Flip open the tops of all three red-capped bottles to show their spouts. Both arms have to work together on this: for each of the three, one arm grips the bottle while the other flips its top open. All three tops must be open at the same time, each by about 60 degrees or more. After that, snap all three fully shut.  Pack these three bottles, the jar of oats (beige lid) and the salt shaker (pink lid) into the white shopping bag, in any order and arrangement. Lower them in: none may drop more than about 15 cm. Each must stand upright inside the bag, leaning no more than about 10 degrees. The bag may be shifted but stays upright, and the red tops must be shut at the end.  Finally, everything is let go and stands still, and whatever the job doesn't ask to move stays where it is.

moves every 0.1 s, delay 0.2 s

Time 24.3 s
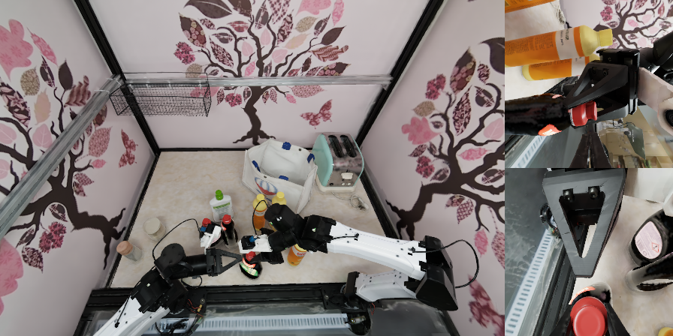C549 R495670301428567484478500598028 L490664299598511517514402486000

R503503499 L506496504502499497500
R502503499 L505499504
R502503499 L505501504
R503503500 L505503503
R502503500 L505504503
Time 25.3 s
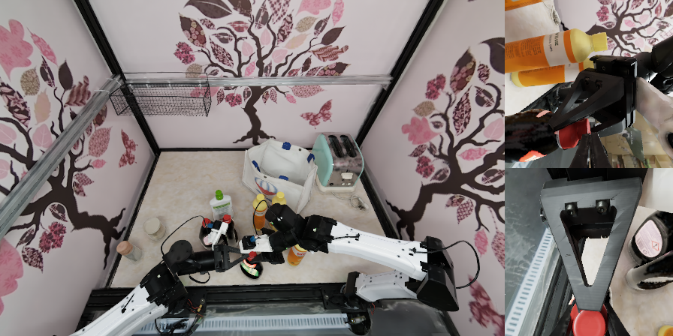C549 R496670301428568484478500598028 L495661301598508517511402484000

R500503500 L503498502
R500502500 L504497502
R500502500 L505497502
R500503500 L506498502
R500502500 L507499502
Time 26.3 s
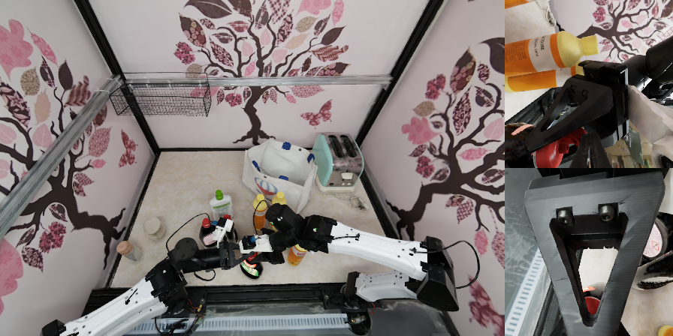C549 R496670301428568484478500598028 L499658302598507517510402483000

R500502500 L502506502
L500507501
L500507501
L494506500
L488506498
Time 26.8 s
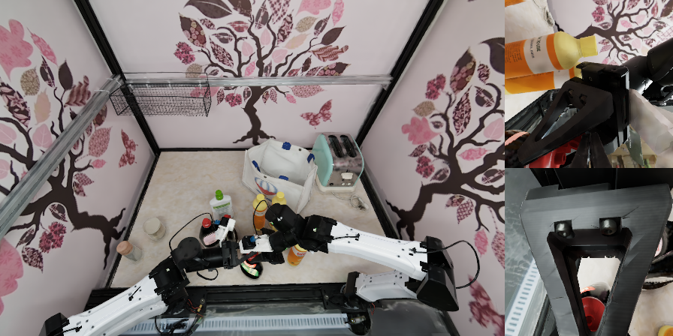C549 R496670301428568484478500598028 L500658302598507517510402483000

L483507497
L483508496
L486509495498501503500
L492513494497502504500
R501502500 L492512494498503503500
L492510495499503503500
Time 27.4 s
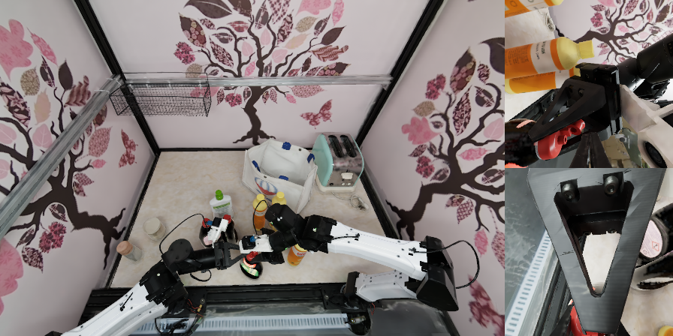C549 R496670301428568484478500598028 L495657302598506520510402483000

R501502500 L490509495499502502500
R501502500 L490509494499502502500
R501502500 L491509493499503502500
L494510495499502503500
L498511496499503503500
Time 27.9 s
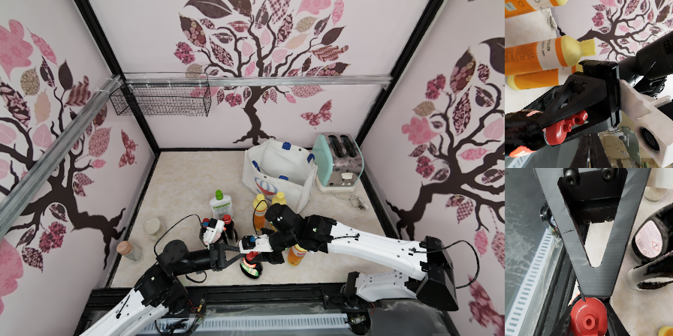C549 R496670301428568484478500598028 L492657301598506519510402484000

L499509496500503503500
L499507497
L499507498
L499505498
L500504498
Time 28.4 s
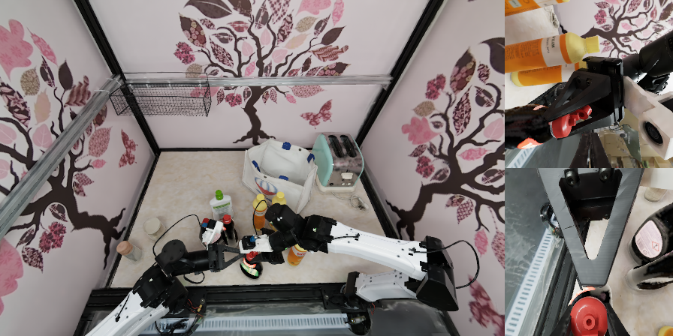C549 R496670301428568484478500598028 L491659300598508518511402484000

L500503499
hold
hold
hold
hold
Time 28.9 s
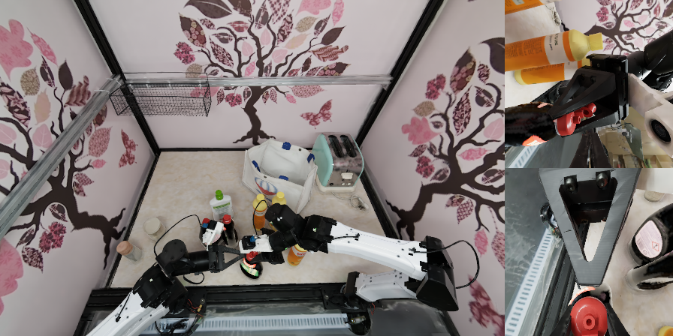C549 R496670301428568483478500598028 L491660300598510517512402484000

hold
R500501500500500500528
R500501500500500500528
R500501500500500500523
R498492501501499503500
R495483501502499506500
R495483501502499506500
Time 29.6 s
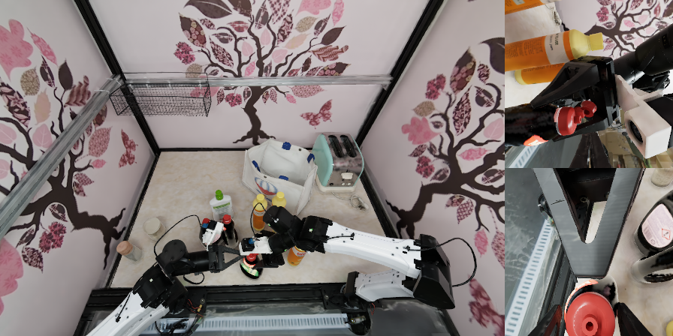C549 R497675301433572483479504598054 L491660300598510517512402484000

R505473503502499506500
R514462505502499506500
R523459507502499505500 L499499501501499500500
R529463507501499503500 L498499501502499500500
R524477503 L494496501510499502500
R517486499498496499500 L491495501517500505500
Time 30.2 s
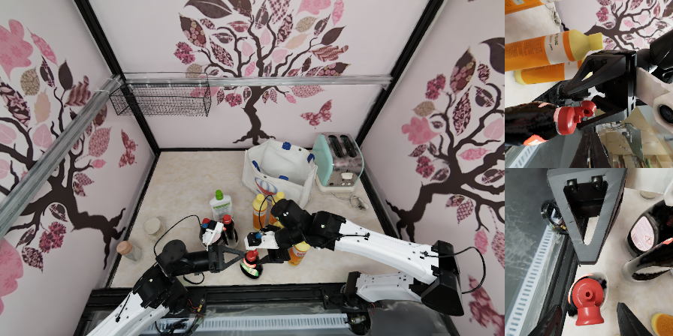C549 R501665303429568486480499598054 L491660300598509517512402483000

R509489498498496499500 L489494502523500507500
R506488499498497499500 L489490500527501508500
R504487501 L490488497529503509500
R502487503499498500500 L491488497529503509500
R501489505 L492491497529503510500
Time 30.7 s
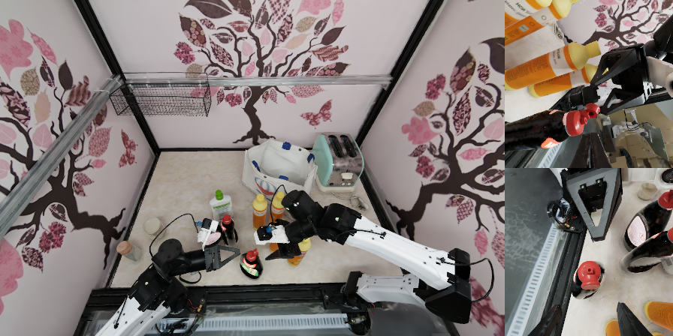C549 R507659304429569484478500597054 L487659302597511522519409464000

R500491505499497499500 L493492498529503510500
R498491506499497499500 L493492498530503510500
R497491506499497499500 L493492500530503510500
R495492507 L493492500530503510500
R495493507 L494492501530504510500
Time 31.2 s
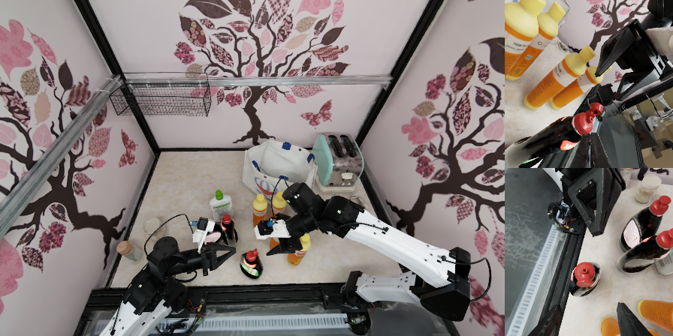C549 R507654306430569483476499597054 L484658303595515526529429436000

R494494508499498499500 L495492501530504510500
R493494509 L496492501530504510500
R491495510499497499500 L496493501529504511500
R490496511 L496493503529503511500
R490497511 L496493504528503511500
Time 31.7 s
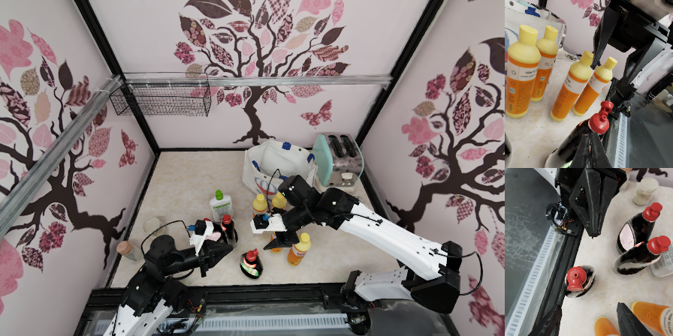C549 R504651309431570483475499597054 L482658305594517531535459416000

R490498511499498499500 L496494504528503511500
R489498511 L496494505528503511500
R488498512499497499500 L496493505528503511500
R488500512 L496493504528504511500
R488501513 L497493504528504512500
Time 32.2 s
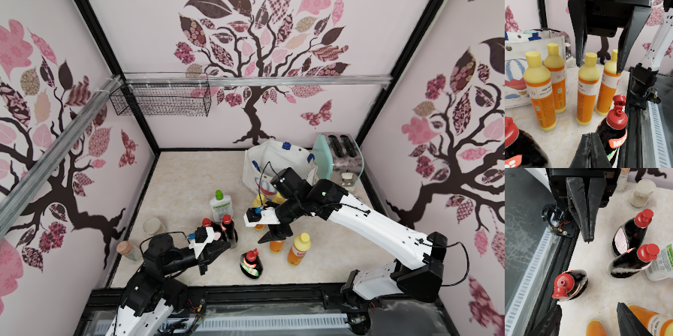C549 R500650313433572482473499596054 L480658308591518536538495408000

R488502512499498499500 L497492504528504512500
R488501512 L497492504528504512500
R487501513499498499500 L496493505528503512500
R488503513 L496493505528503512500
R487504514499498499500 L497492505527503512500
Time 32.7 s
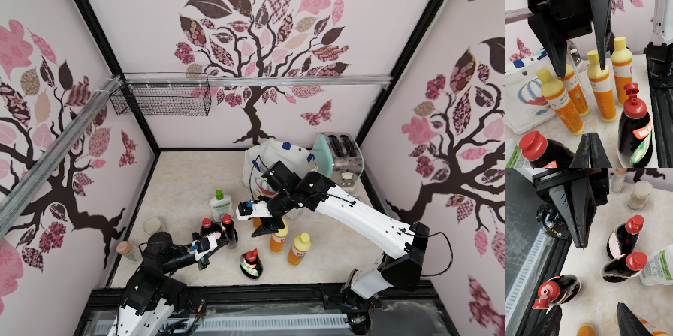C549 R495650318434573481471499596054 L478657311589519541534531411000

R488506513 L497492505528503511500
R487506514499497499500 L497492506528503511500
R487506514 L497492507528502511500
R487507514 L497493506528503512500
R488508512499498499500 L497494506528503512500
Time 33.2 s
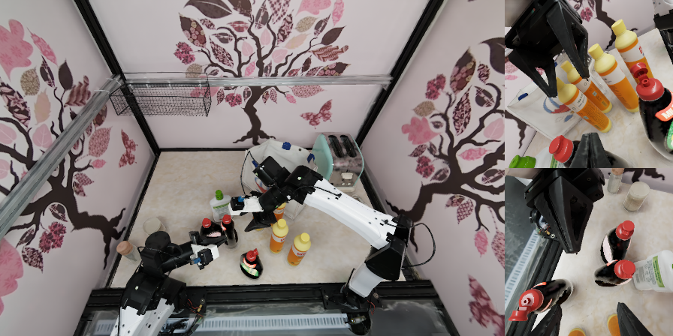C549 R490651323435574480469499595054 L476657313587517546526563427000

R488509512499498498500 L497496507527502512500
R488509513499498499500 L498497506527503512500
R488511513498498498500 L498498505526503512500
R489513512498498498500 L497497506527502513500
R489513512498498498500 L498496504525502512500
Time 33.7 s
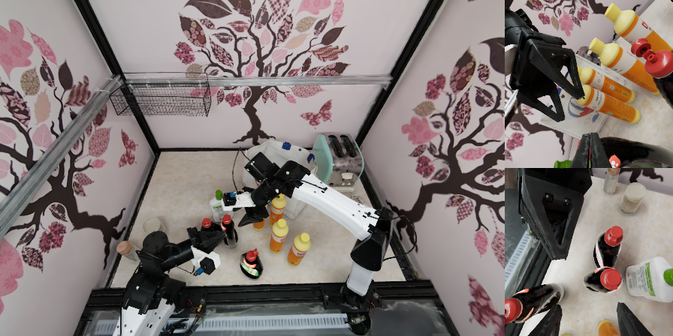C549 R485654327436574480468498595054 L475655316585514550514587452000

R492513511498498499500 L498496503523503511500
R493511510 L498497503519502509500
R496508507 L499498502513502506500
R496507506498499499500 L501498500511502505500
R495508506 L500498500511502505500
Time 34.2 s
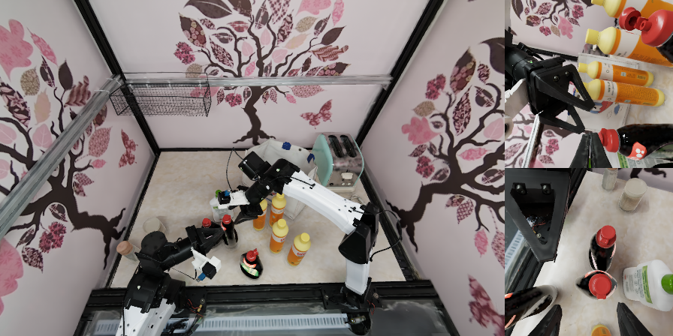C549 R481657331438575478466499594054 L474654318584511553501598478000

R494510507 L500499501511502505500
R494512507497498499500 L499499501512502505500
R495511506498498499500 L499499501509501504500
R497507505 L500498499506501502500
R500505503 L501497498503502501500
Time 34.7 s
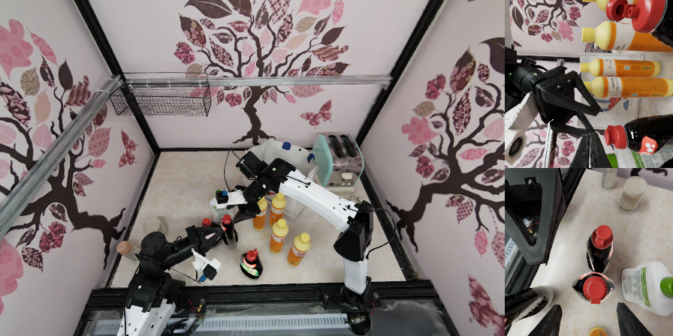C549 R479659332439576478465499594054 L473654318584510554494599492000

R500504502 L501498499
R500504502
R499504502
R499504502
R499504501
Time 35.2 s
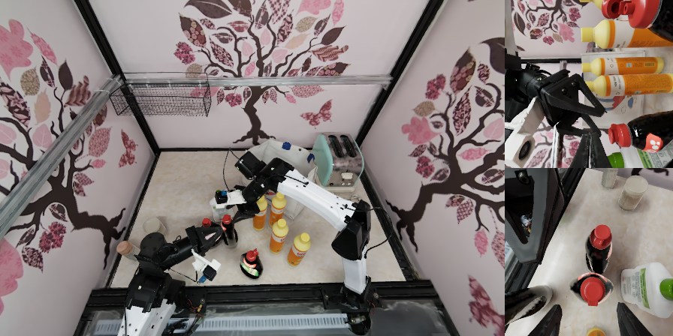C549 R479660333439576477464499593054 L473654318584509554492600497000

hold
hold
hold
hold
hold
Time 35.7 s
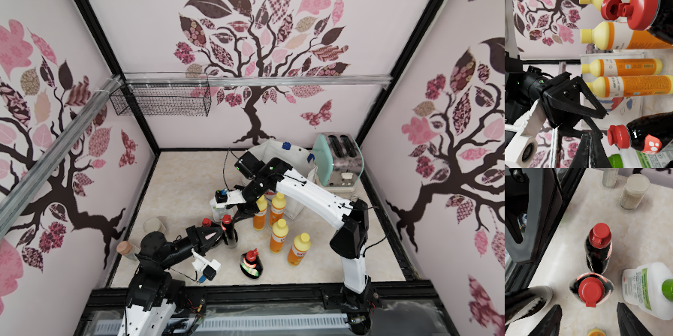C549 R479661333439576476464501593054 L474654318584509553492600496000

R500500500500503500500 L499505501
R500499500500505500500 L498510501
R500500499500507500500 L498514501
R501498499500508500500 L498517501500501500500
R502493499502508501500 L499514500
R502488501504508502500 L499512499
R502487501504507502500 L500511498
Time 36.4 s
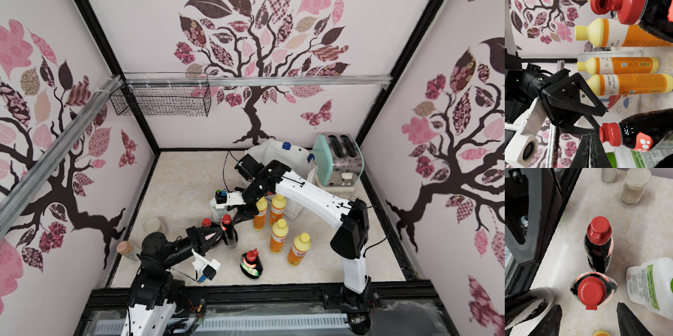C549 R479664333440576476468505595054 L473657319584509554492600495000

R501489501504507502500 L500511499
R500491500504506501500 L500510499501502500500
R501493500503505501500 L500508499
R500492499504503501500 L500505499
R501492499504503501500 L501504498
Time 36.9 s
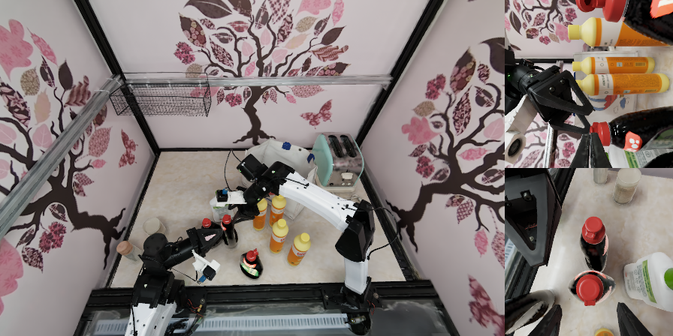C549 R479663334438576480474505596054 L472660320584509553493600495000

R500492499503502501500 L501505499
R500494500 L501506499
L500505499
R500502501 L500503499
R500502500
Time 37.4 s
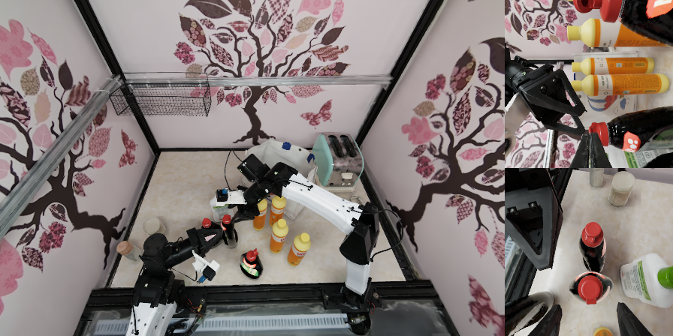C549 R479660333436575484476501597054 L472661320585509552493600496000

R500502500
R500502500
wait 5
R496508499 L500489500
R493513498 L500479500
R491517497 L500472500
R491513498 L500475500
R490513500 L500486500
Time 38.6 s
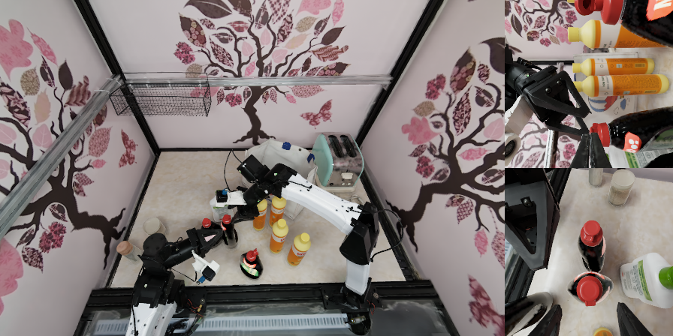C549 R479662333437576484476501597054 L472659319585508552492600496000

R490514502 L500495500
R491517501 L500496501
R492516501 L500495501
R492515502 L500495501
R492516502 L500496500
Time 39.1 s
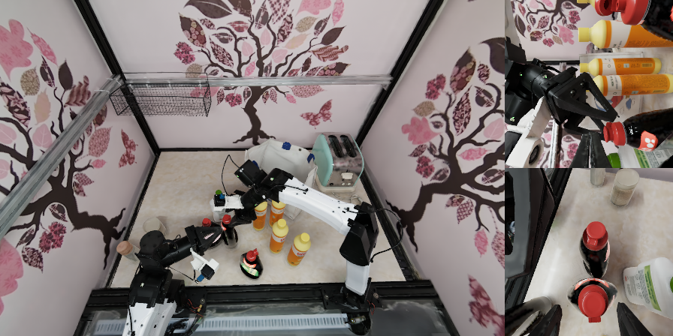C549 R477665332436575483476501597054 L472655319585509552492600496000

R493517502 L500498500
R493518501
R493516501
R494513502
R496511502
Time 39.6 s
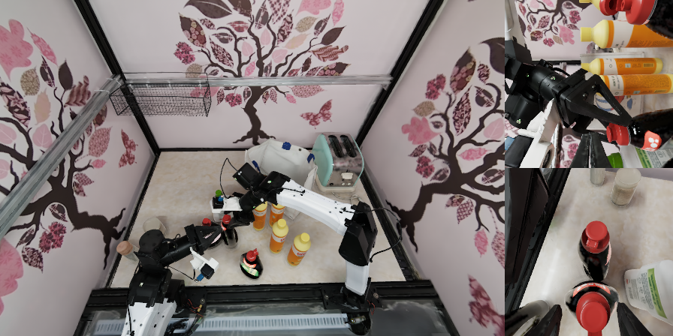C549 R475668332436575484476501597054 L472654319585509552492600496000

R497510502
R497510502
R498510502
R498509501
R499506500
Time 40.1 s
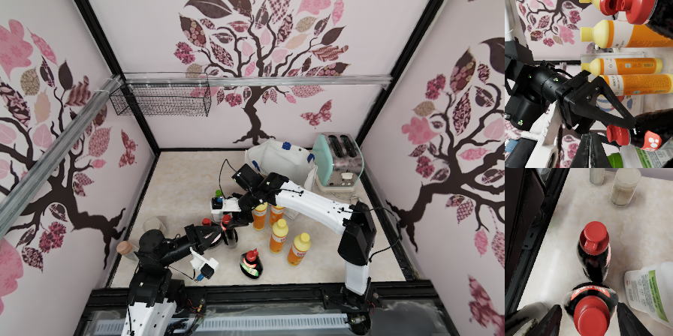C549 R474669332436575484476501597054 L472654319585509552492600496000

R499502500
hold
hold
R500499500501500500460
R500499500501500501460
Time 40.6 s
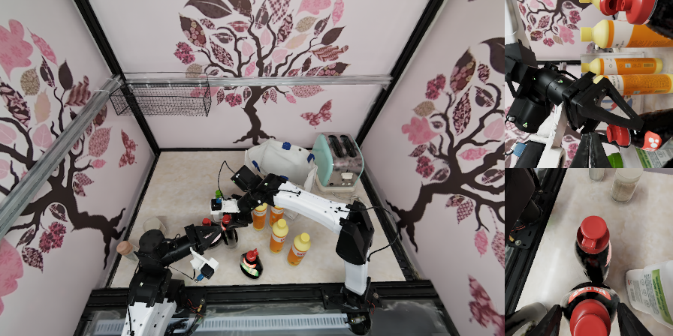C549 R474671332437576484477502597054 L472654319585509552492600496000

R500499500500499500462
R501500499500499500468
R501500499500499500468
R501500499500499500468
hold
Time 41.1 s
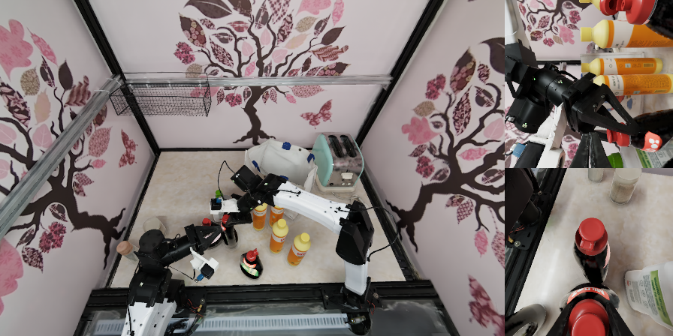C549 R474671332436575484477501597032 L472654319585509552492600496000

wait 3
R501492499
R501483499
R508477497500500499490
R513473495
R511474495
R510475490501502503490
R509475485501502504490
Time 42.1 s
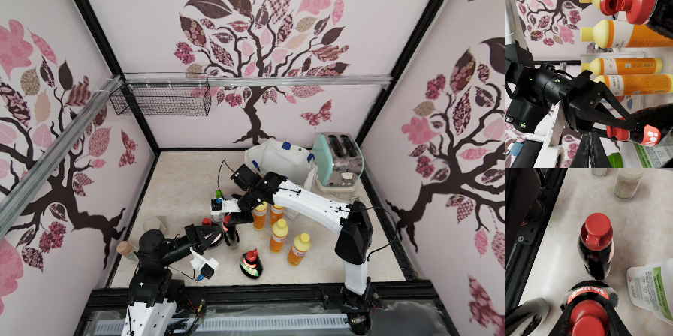C549 R475670332439578483475502597030 L472654319585509552492600496000

R510476483500502504490
R506476483500502505490
R503476486500502506490
R501477487500503506490
R500477488500502506490
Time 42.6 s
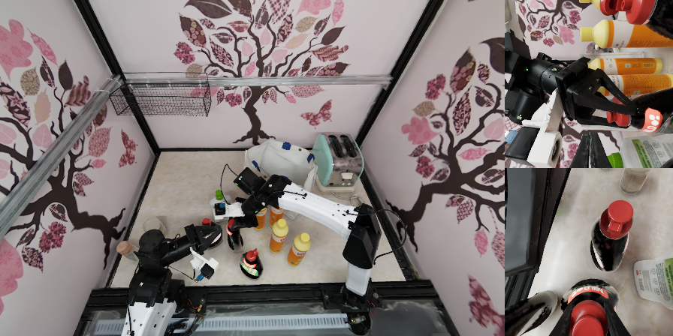C549 R479670327441579483475502597029 L472654319585509552492600496000

R500477488500502507490
R500477489500502507490
R499477491500502507490
R497477493500502506490
R496477496500502507490
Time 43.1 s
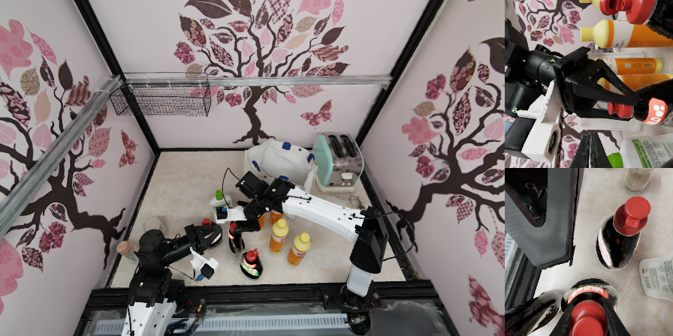C549 R481670324441579483476503597029 L472654319585509552492600496000

R496477496500501507490
R496477496500501507490
R496477496500501507490
R497478496501501507490
R496478498501500507490
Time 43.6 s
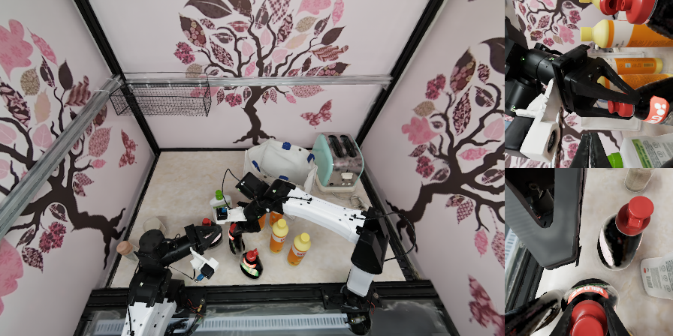C549 R481670323441579483477503597028 L472654319585509552492600496000

R496480500502500507490
R494485502502499506490
R494490503501499504490
R494494503501499503490
R495494503501499503490
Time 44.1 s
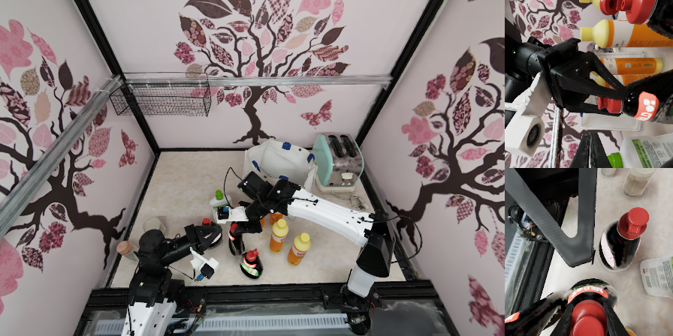C549 R482666322439577484478503597028 L472654319585509552492600496000

R495496503
R496498503
R497499502
R498501502
R499503501
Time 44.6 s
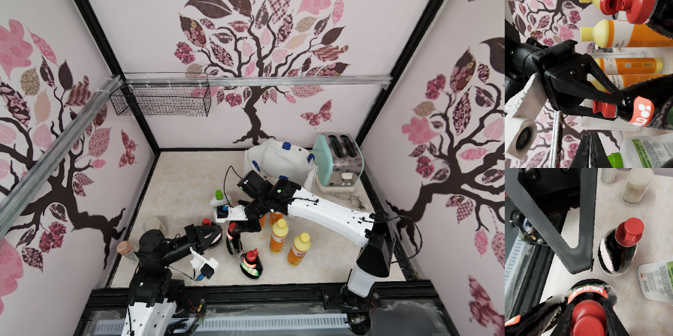C549 R480664322437576484477502597028 L472654319585509552492600496000

R500504501
R500505500
R500505500
R500505500
R500505500
R500504500
R500503500
R501502500
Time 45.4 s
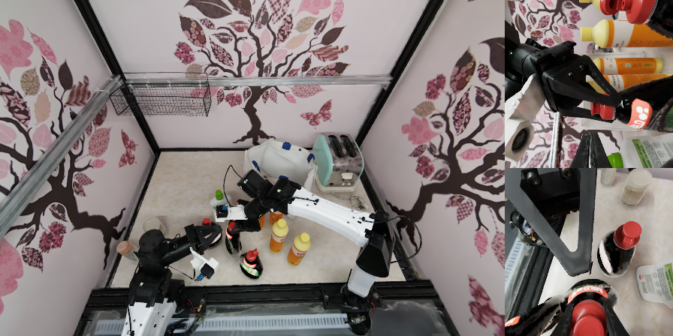C549 R480664322436575484477501597027 L472654319585509552492600496000

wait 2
R501508500 L500507500
R501513500 L500513500
R501515500 L500515500
R502514499 L500519500
R501510499 L500518499
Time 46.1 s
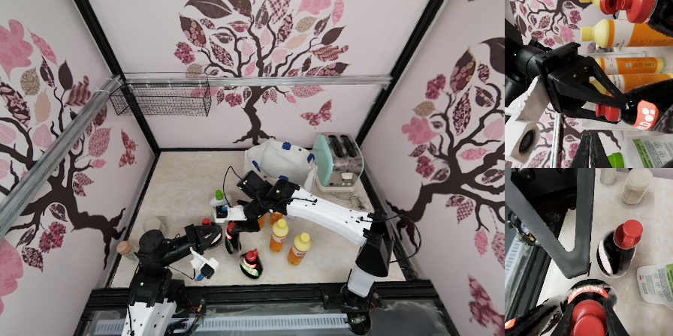C549 R480666322436575484477501597027 L472655319585508552492600497000

R501508500 L500517500
R501508499 L500517500
R502507499 L500515500
R502509499 L500512499
R502511499 L500509499
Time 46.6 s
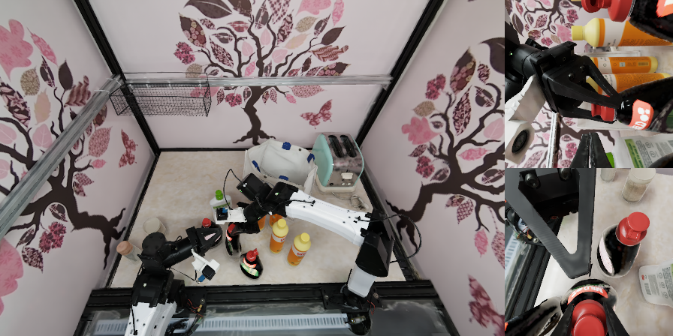C549 R479668323436575484477501597027 L472659320585508552492600496000

R502510498 L500508499
R503508498 L500508500
R504507498 L500508500
R505507499 L500507500
R505507498 L500504499
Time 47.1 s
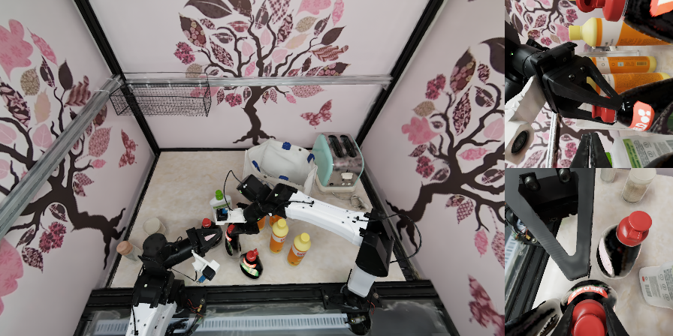C549 R479669323435575484476500597027 L472660320585508552492600497000

R505507498
R505507498
R506507499500502497490
R506507499500502496490
R506507499500502496490
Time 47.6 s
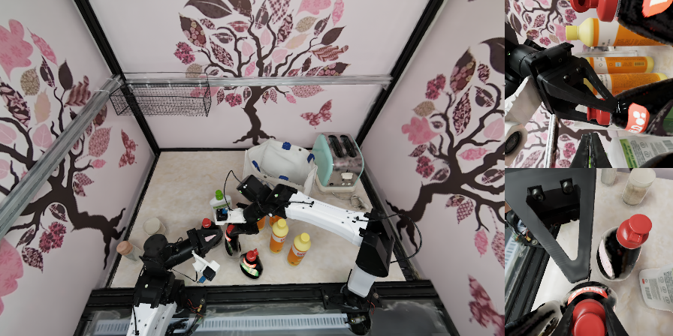C549 R478669322434574484476500597027 L472661320585508552492600496000

R506507501499502496490
R506507501499502496490
R506507501499502496490
R505507499499501496490
R505507500499501496490 L504502504
R505507500499501496490 L508504508
R504506500500501496490 L510504509
R503505499500501497490 L508502510
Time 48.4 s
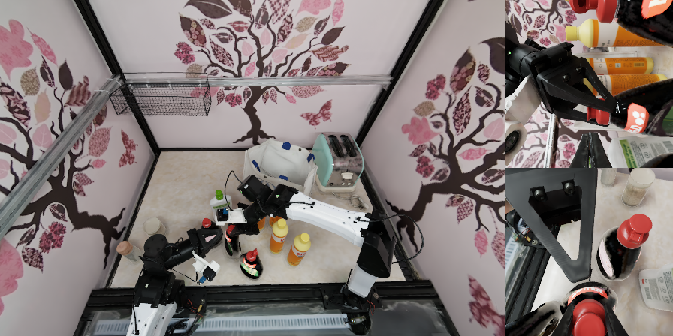C549 R479669322434573484476499597026 L473662319585508551492600496000

R503505500499501497490 L505497510503496500500
R504505501499501497490 L503495510503495499500
R504505500499501497490 L502496509502496499500
R503505499 L502497508502496500500
R503505499 L503498508502496500500
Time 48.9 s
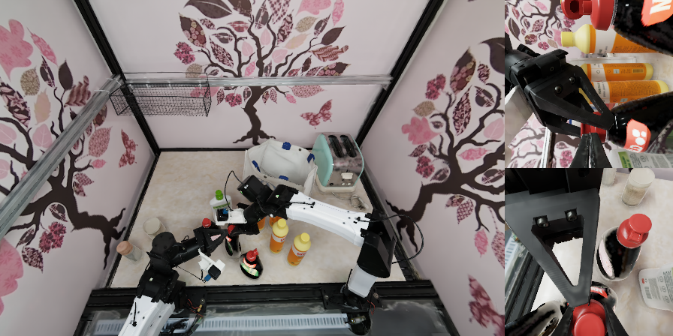C549 R479669322434573484476499597026 L477663321586509549492600495000

R503505500 L504498507501497500500
R503505500 L503497508501497500500
R503505499 L502496508501497500500
R502504499 L502494507501497500500
R501504499 L501492506501497500500
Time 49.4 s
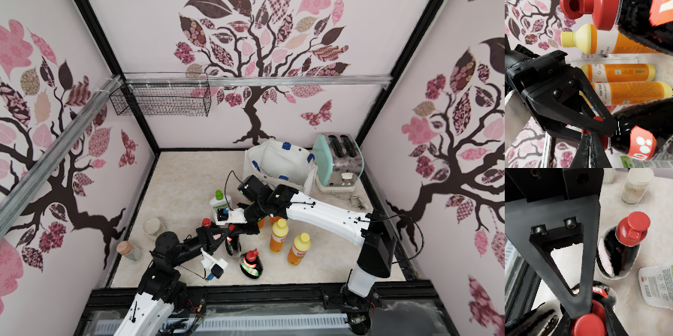C549 R479669323434574485477500597026 L479663321586509550492600496000

R500505499 L501490506501497500500
R500504499 L501488507
R500504498 L502486507
R499505498 L503485508
R499504497 L505485508502497499500
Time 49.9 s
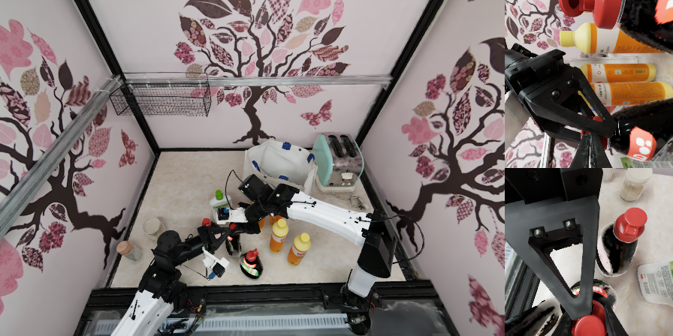C549 R480669323435575485478500598026 L479663322586509550492600495000

R498505497 L506486509503498499500
R497505496 L507488509503498499500
R496505495 L507490509502497499500
R494505495 L507490508502497499500
R493505494500497501490 L508491507502498499500
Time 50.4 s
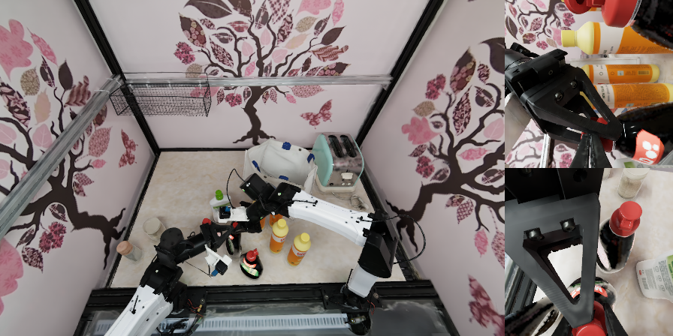C549 R481669324436575487480500598026 L482662324586510550492600495000

R491505494500497502490 L505491507502498499500
R490505493500496502490 L504491506
R488505493499496503490 L502492505
R488505493499496503490 L502493504
R488505493499496503490 L496494501
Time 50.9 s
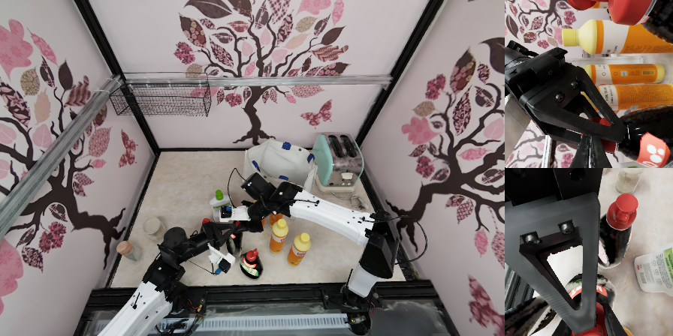C549 R483669325437577488481500598026 L483661325586509551492600496000

R488505493499496503490 L490494498
R488505493499496503490 L486494496
R489506493499496503490 L485494494
R491506495498496502490 L488497493
R491505495498497502490 L493498493
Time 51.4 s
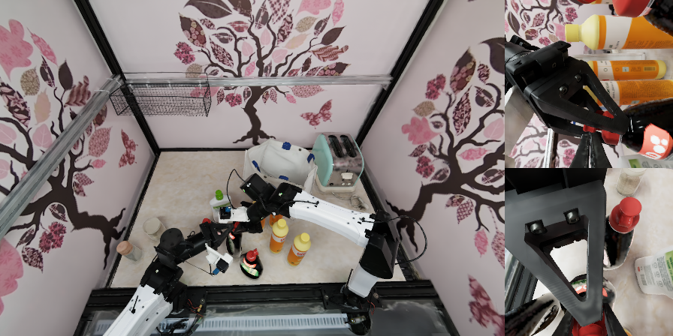C549 R482669324437577488480499598025 L480661325584508553493600497000

R491506496498497502490 L494498493
R492505496498497502490 L494497493
R493505497498497502490 L492495494
R494505497498497502490 L492495494
R494505497498497502490 L493495493
